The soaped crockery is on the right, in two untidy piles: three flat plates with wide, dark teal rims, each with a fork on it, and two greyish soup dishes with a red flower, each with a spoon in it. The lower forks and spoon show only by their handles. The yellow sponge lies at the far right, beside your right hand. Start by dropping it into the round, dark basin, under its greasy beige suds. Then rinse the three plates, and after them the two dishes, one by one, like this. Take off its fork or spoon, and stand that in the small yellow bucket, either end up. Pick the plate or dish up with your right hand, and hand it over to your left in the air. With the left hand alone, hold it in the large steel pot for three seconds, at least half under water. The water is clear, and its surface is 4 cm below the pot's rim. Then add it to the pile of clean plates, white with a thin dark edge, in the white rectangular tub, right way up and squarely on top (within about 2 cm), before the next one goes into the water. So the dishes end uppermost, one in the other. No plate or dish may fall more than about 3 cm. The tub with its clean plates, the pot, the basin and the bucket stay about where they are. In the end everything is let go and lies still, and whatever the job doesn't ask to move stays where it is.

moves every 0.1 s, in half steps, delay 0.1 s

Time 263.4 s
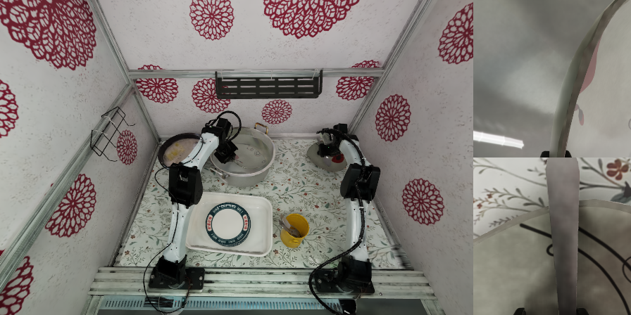C550 R613711431492587549599502513030 L492692403531593521575463554005

R510454512512502497500
R511482510506502498500
R509508504
R506518501
R503520501
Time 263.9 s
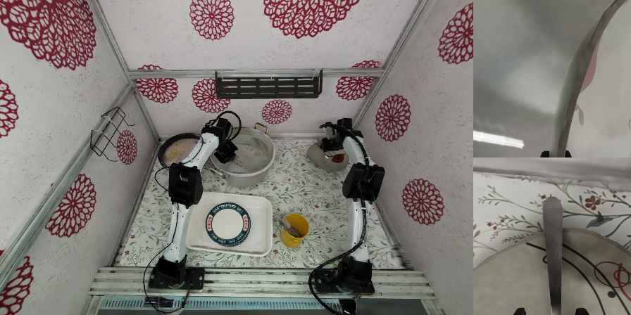C550 R615703433493583555599500512030 L492692403531593521575463554005

R501520502
R501520502
R500520500
R499524498
R501520497
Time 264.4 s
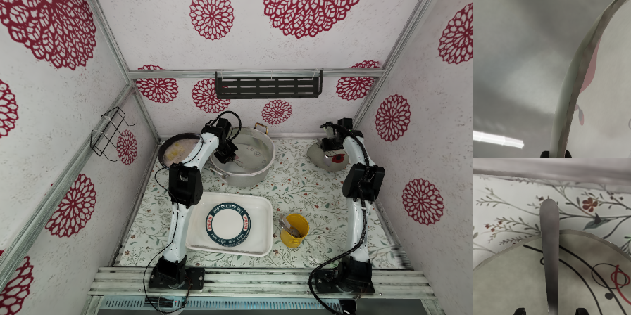C550 R615703433493583555599500512030 L492692403531593521575463554005

R499514498
R499504498
hold
hold
R500504500503498498500
R503508501506496498500
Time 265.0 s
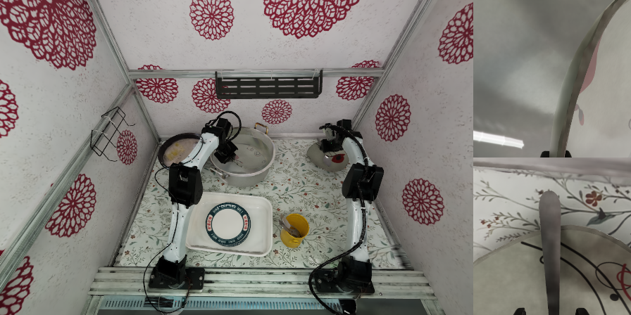C550 R615706433493584554599500512030 L492692403531593521575463554005

R502518492505494497500
R504506488508492497500
R506488487511494498500
R505484482506496498500
R505482485
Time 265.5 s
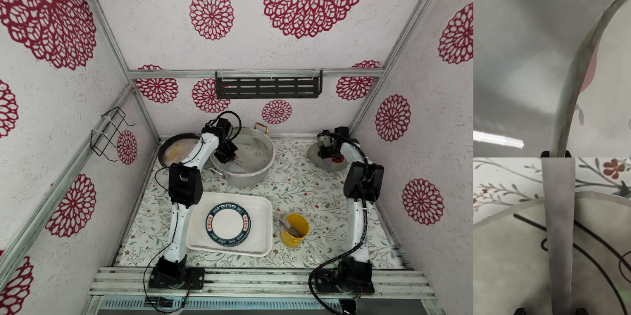C550 R615715431492584554599500515030 L492692403531593521575463554005

R506482487
R505484485
R505484485
R505484485
R505484485
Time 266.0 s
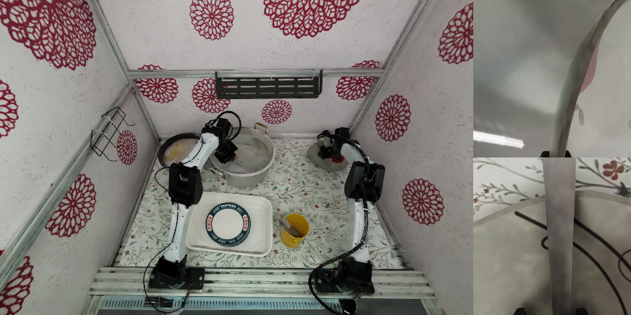C550 R615715430492584554599499515030 L492692403531593521575463554005

R504484488
R502484492
R499484498
R497484502
R497486507
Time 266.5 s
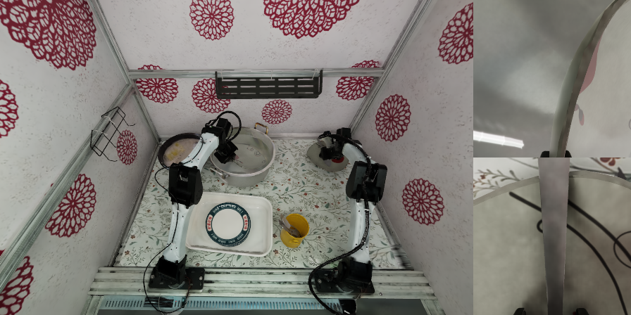C550 R616714428492585552599500515030 L492692403531593521575463554005

R497488507
R497492507
R499494506
R499494506
R499494506
R499494506
R500494504
R503494505
R500494504
R500494504
R500494504
R502494503
R500496504
R500496504
R500498504
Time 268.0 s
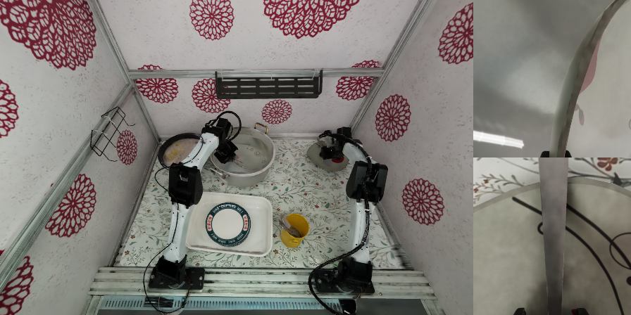C550 R616713428492584553599500515030 L492692403531593521575463554005

hold
hold
R499504498
R501504497
R501504497500500500470 L498474497502500496496
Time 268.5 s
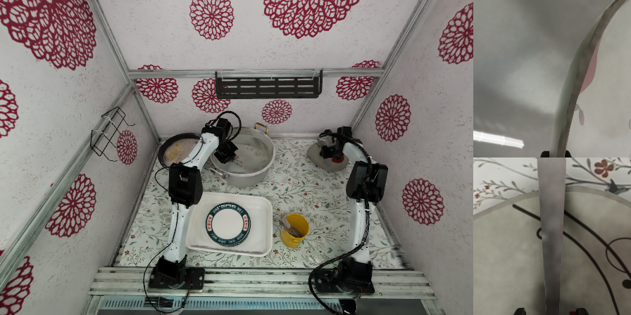C550 R616712429492584554599499515030 L492692403531593521575463554005

R501504497500500500470 L494446494505500492496
R499506498498500501489 L489402490509500487496
R498506497498500501490 L487364487513500483496
R500506496498500501490 L480338484516502480496
R500506496498500501490 L474328478519502478496
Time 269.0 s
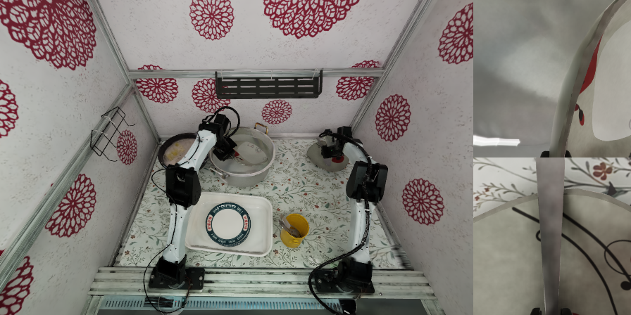C550 R616712429492584554599499515011 L491678402536590524573456553005

R500474486 L467364433515512479496
R501442476 L462408389507522481496
R492396450495502508490 L461458354500530486496
R485364429492506514490 L469484354500536486496
R463372393482516531490 L475500364505540485496
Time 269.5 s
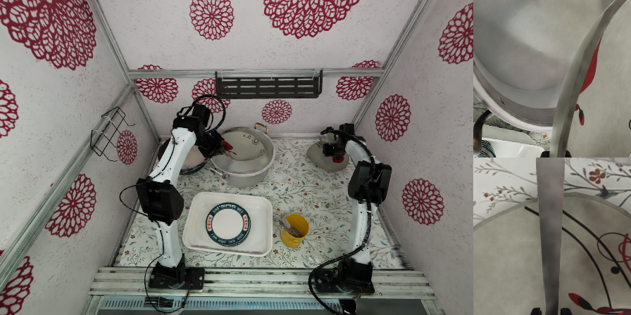C550 R615699425492583555599500515010 L482658379547585525572447545005

R441402367471526547491 L476504373506540484496
R421440346459532559491 L474506374510540482496
R412460343452536566490 L477506370509540480496
R407460343451536569490 L478520365507540477496
R406450344451538569490 L482534360502542477496
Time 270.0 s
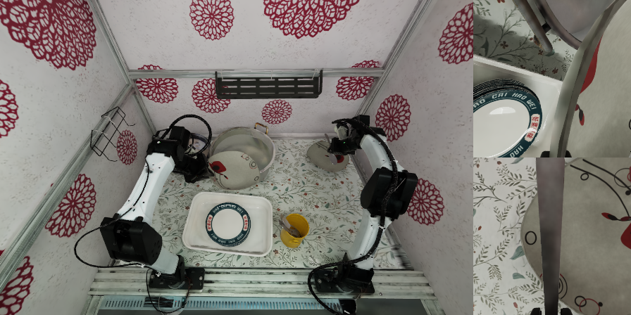C550 R604678401477586546596528495010 L472658351555581521576441528005

R404442345454538569491 L486564367498538475496
R402436346454538569491 L490584373497536473496
R400438346452538571491 L499602401494530473496
R398438347451536572490 L507604425494526473496
R397442345448536571491 L517588463496520474496
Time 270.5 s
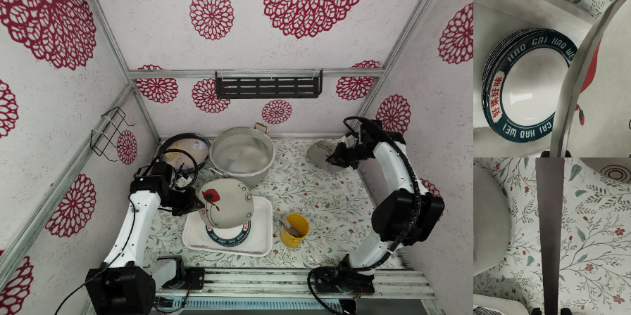C550 R590662373455581538575557466010 L465675327561578515576437514005

R395444346446536572490 L522572486496514474496
R394450345441536571491 L525536498497510476496
R394454345439536572490 L526512500494506475496
R395470342431534570491 L526496496488504474496
R396484341425532569491 L526496488484504475496
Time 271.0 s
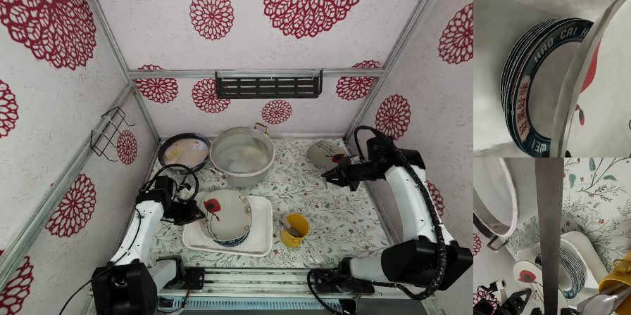C550 R572651343434568532540568438010 L465685327562577517577436506005

R402498349419528566490 L526496481479504475496
R407506358417526563491 L525498479478504476496
R421516384416524554491 L522498479479502478496
R435524409419522544491 L520496480483502480496
R461550465431522525491 L516492485488500484496
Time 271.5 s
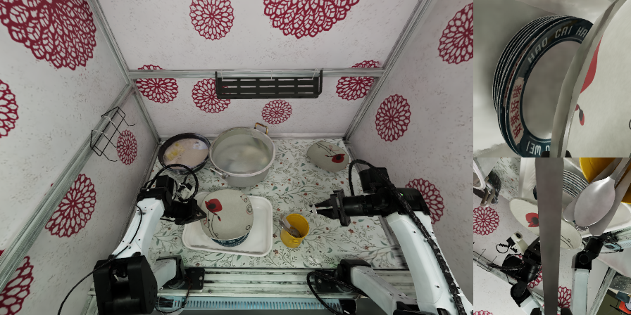C550 R556654315418555519510545412010 L466685326566574512573433509005

R479574508442520509491 L514492489492500488496
R491592534450518496491 L509496492496500493496
R496600538455514488491 L504498495
R498604534458512486491
R499604529459510484491
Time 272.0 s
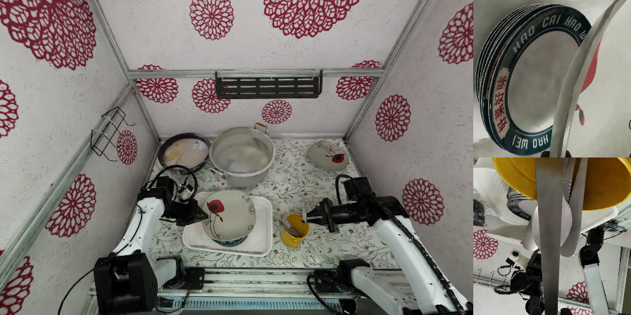C550 R553670317420559510501518402010 L468684325570571510570429511005

R500592519463506486491
R499580510466504488491
R499552503476502492491
R498532497482502495491
R498518494486500497491
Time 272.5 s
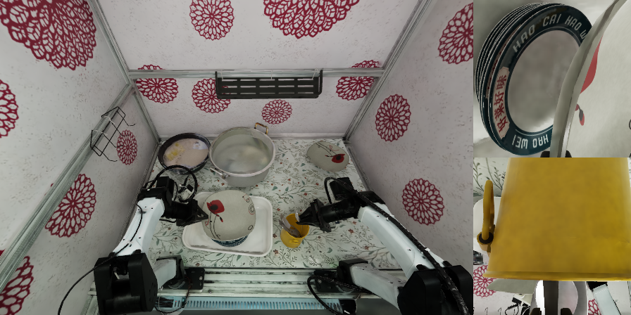C550 R554683320424565503499503400010 L468684325570571510570429511005

R499514491487500499491
R500514488487500499491
R499514487485500498491
R500514488487500499491
R499510491490500499491
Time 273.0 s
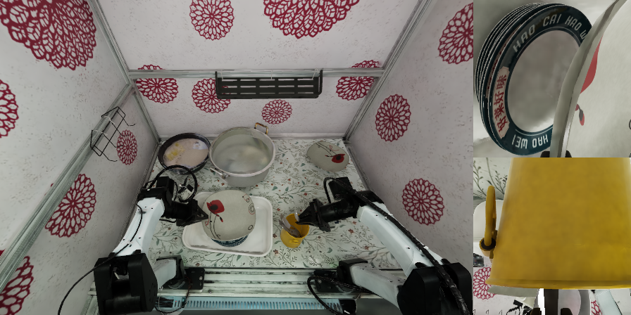C550 R553684320424565502499501400010 L468684325570571510570429511005

R500506493493500500491
R500502493
R500500496
hold
hold
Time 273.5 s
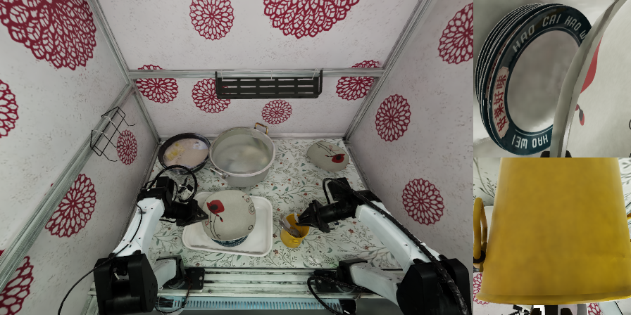C550 R553685320424565500498498400010 L468684325570571510570429511005

hold
hold
hold
R500498500500500500518 L500522500
R500498500500500500518 L501542502499502503496
R500498500500500500515 L499562503500502504496
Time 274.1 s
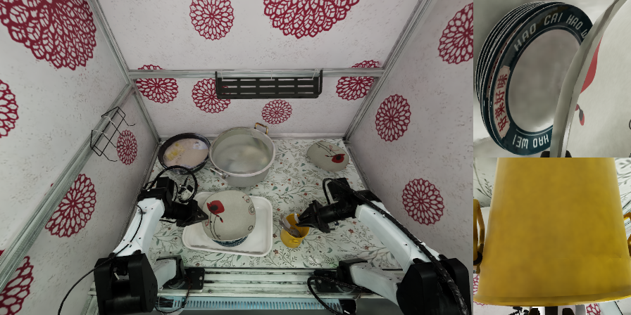C550 R553685319424566499498497400027 L468687324570571509570429512005

L498568511504502507496
R513476501 L496558517506502506496
R527452502 L496544519506502506496
R554416513508500497500 L486536516504502514496
R572394520511500495500 L478538510501502521496
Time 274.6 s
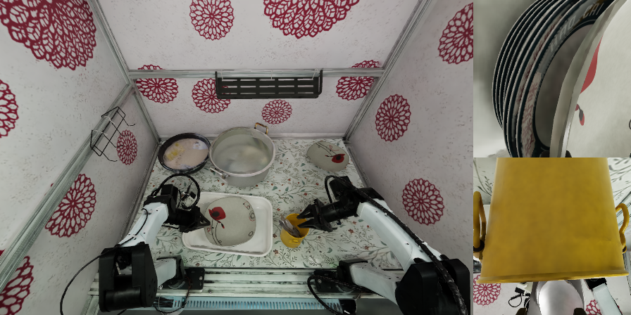C550 R557679321425566501497498400027 L468696324570571508570429512005

R588398546521500482500 L474540500496500524496
R594412566528498470500 L471542495494500525496
R604462588537502458506 L475532497495500522514
R611504607540506451506 L473530496495500522512
R617550617542512447506 L469526496493500533511
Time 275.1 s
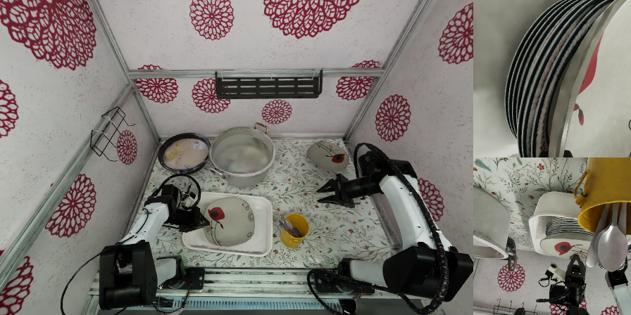C550 R574663337435574518492518402033 L468697324569572508571431512016

R622568636547516444500 L462524493490500547500
R624582646553520442500 L455520493488500567505
R625592652553522442500 L445518492486500582500
R629594658555524441505 L436514493484496591506
R633586664558526442505 L427510494486494594500
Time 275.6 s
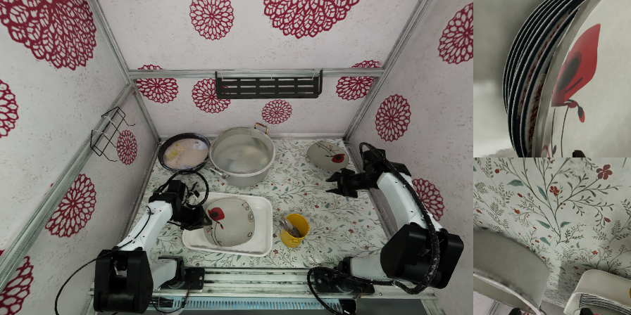C550 R593681358461583540492540409038 L469695322553585502584447509023

R635578668562528441505 L413486501494490561509
R637568671564530440500 L398464508501488528507
R628550656562528444500 L397448509506488498512
R617530639559526451500 L415438500512502481509
R588494601547520463500 L447466484505512490505
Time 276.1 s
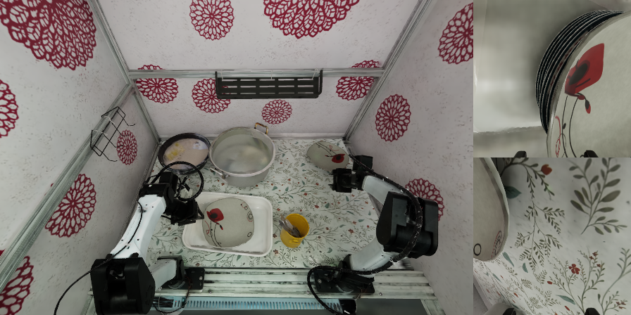C550 R610702381489578561495561421043 L457684326550586511584448517039

R564472566537514472500 L469494477498518501500
R545462540528510480500 L484518475491518513500
R536470527519508485500 L478524481488512519500
R531478518514506489500 L473528487488508522500
R527482513512506490500 L469528489489506524500
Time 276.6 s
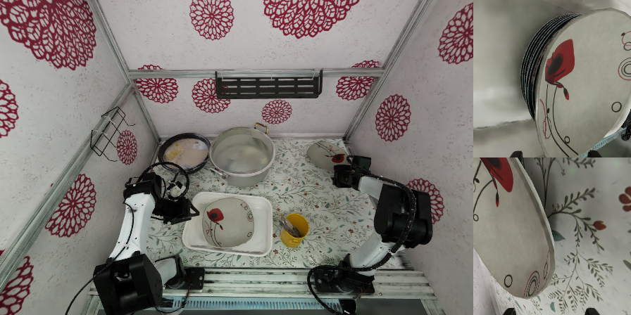C550 R615701388497571570497570429043 L457680325559580512579440511040

R524486511511504491500 L469526489491506523500
R516490506507502493500 L470522490493504523500
R508494505504500495500 L471518492494502520500
R502496503 L475516494495500518500
L481514496495500515500
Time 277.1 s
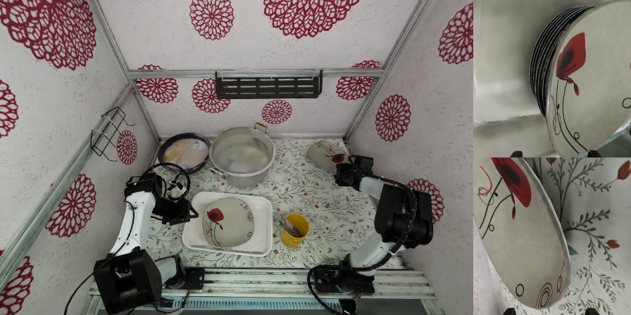C550 R618699390501568574499574432043 L455682324555583508583445511040

L486510497498500511500
L492506498497500507500
L496502500
hold
hold
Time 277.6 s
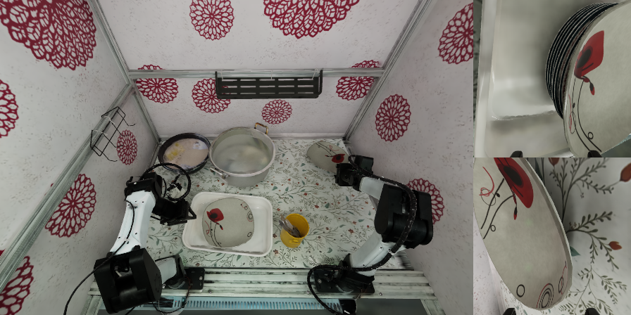C550 R618699390502568574499574432043 L453683323550586506585449511040

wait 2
R499506506
R500510514503500501500
R502520525
R503528534
R504530540
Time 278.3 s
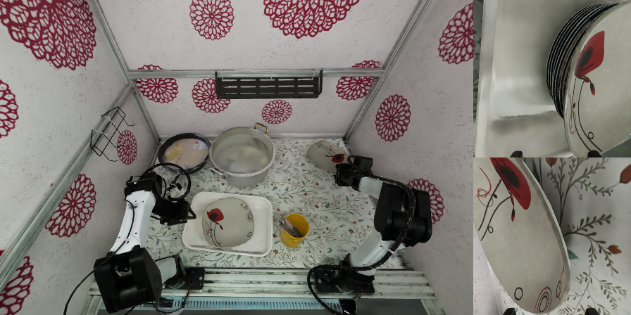C550 R618702391501569573499573431043 L453683323550586506585449511040

R506520546
R506512551509502499500
R504512552509502499500
R501514547506502498500
R500514540
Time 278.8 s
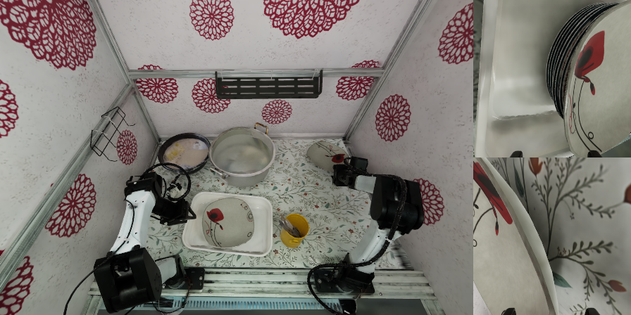C550 R620709396502569573499573431043 L453683323550586506585449511040

R498504530
R498496523
R498490520
R497490518
R497492518
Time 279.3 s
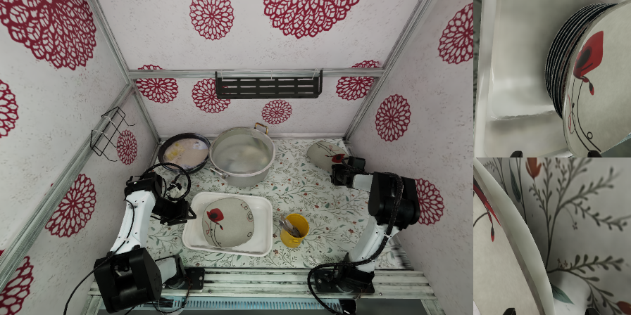C550 R620711398502568573499573432043 L453683323551586506585449511040

R497494514
R498500508
hold
hold
hold
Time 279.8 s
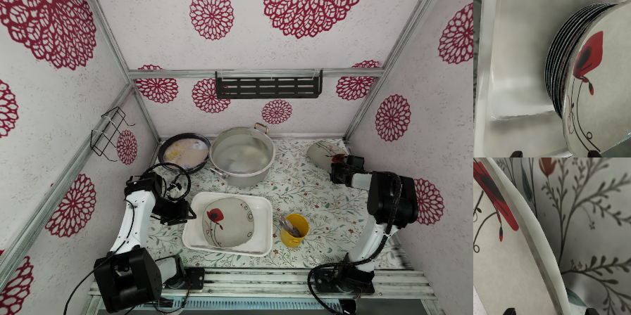C550 R620710400502567574499574433043 L453683323551586506585449512040

hold
hold
R500500500498500501460
R500500500498500501460
R500500500498500501480
R503494501501500502494
